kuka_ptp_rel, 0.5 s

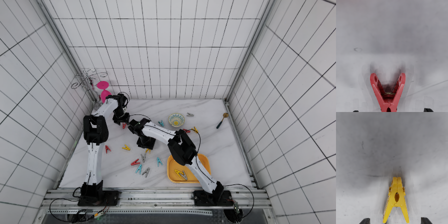R joints 53 137 118 -71 -1 67, 279 65 40, 0 0 -100, -24 -97 0, 47. L joints -6 142 126 -75 0 -5, 470 259 33, -3 0 -100, -1 -100 0, 54. Camera -134 -63 887, 64 0 -77, 0 -100 0

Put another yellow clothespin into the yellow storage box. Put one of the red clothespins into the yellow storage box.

R: PTP_REL {A1 0.04, A2 0.52, A3 -2.06, A4 2.54, A5 -0.01, A6 0.06}
L: PTP_REL {A1 0.05, A2 0.43, A3 -2.21, A4 2.60, A5 -0.01, A6 0.04}
